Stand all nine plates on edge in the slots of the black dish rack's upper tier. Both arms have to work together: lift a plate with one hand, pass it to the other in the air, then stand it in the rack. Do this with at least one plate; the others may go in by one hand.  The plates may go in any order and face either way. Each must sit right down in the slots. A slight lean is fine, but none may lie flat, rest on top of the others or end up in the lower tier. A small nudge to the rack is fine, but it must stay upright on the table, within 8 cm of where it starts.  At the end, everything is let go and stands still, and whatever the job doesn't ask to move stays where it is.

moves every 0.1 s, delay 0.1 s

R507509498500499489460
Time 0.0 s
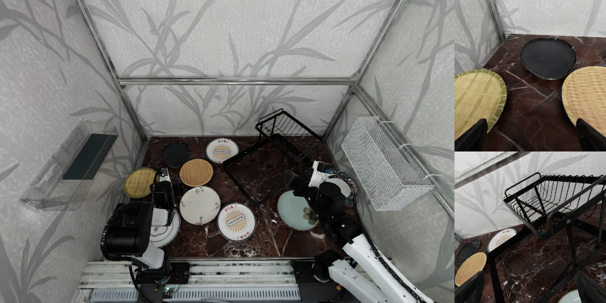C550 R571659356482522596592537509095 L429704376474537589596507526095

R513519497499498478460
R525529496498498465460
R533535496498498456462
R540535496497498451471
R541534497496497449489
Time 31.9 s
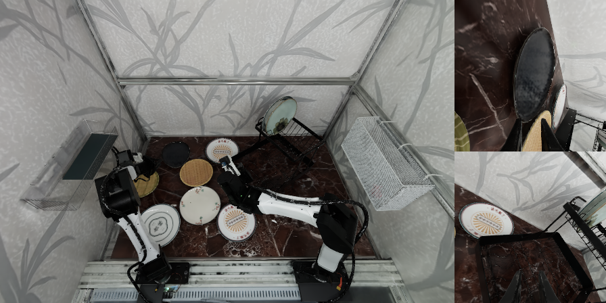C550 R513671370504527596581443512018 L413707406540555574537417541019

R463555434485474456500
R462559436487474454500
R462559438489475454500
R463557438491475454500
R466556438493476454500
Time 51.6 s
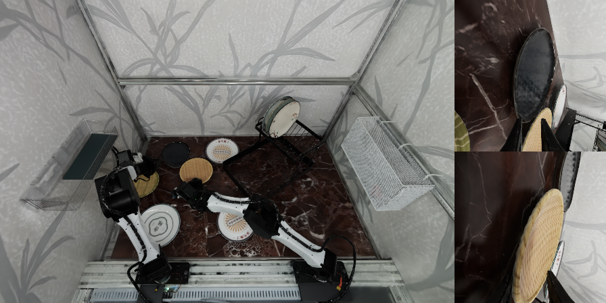C550 R461716379480552583489414550035 L413707406540555574537417542019

R503507503500500497500
R503505503
R503502503
R501500502
hold
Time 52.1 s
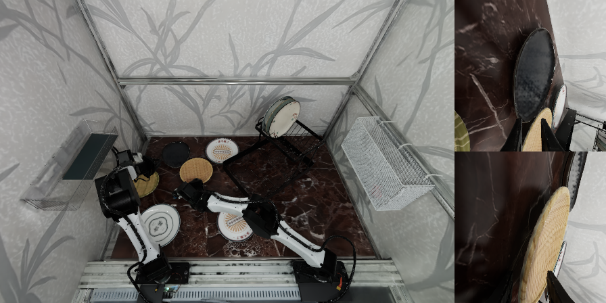C550 R462718380481552583487415551035 L413707406540555574537417542019

hold
hold
hold
hold
R501501498500500500465
R501500498500500500465
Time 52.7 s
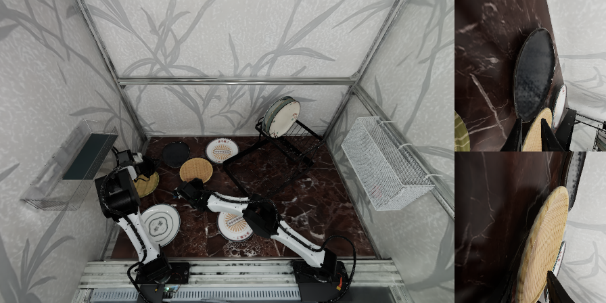C550 R462718380481552583487415551016 L413707406540555574537417542019

R501500496500500500485
R501504493498498498500
R502505493498498498500
R503505494498499498500
R507486489500501500496
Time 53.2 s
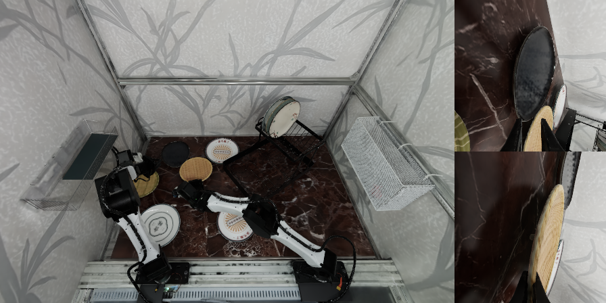C550 R462717381482550585490413549005 L413707406540555574537417542019

R511467483502503501496
R519444480506503498496
R524423479510504497496
R531403481515507500496
R536384486520511507496
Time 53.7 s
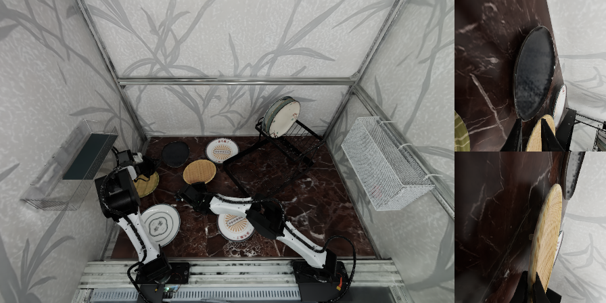C550 R469711374487551585482414548005 L413707406540555574537417542019

R545378489523515513496
R551380489523518518496
R557388489523520521496
R560396487522522523496
R565403488521523527497
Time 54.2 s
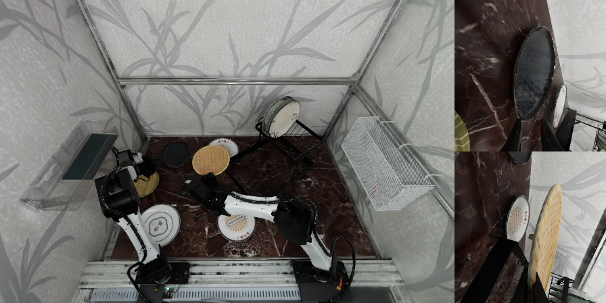C550 R487678370497533594495406532005 L413707406540555574537417542019

R569406489520524529497
R572409491520525532496
R574412494520526533496
R578417498520527534497
R582423501519527534497
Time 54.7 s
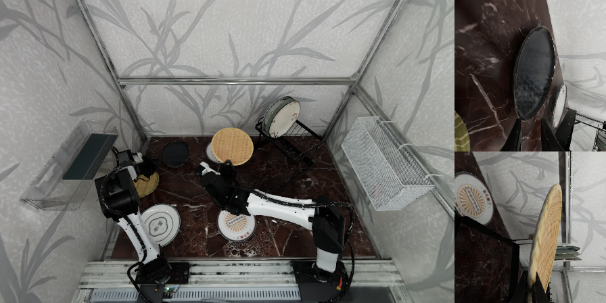C550 R506653368511517598526404514005 L413707406540555574537417542019

R582425507521527538497
R581424510522526542497
R575430518525524547497
R571434523528521551497
R561452529528516550497
